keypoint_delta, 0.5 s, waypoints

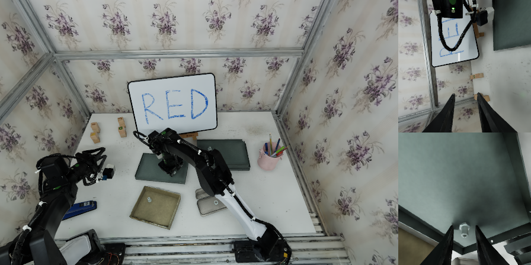R -116 840 477, 5 100 -1, 69 -3 72, 33. L -385 672 463, 39 27 88, -9 96 -26, 34. Camera 863, 0 76 65, 100 0 0

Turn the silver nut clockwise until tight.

R501502499514499518484500483 L500500500499504499500496501
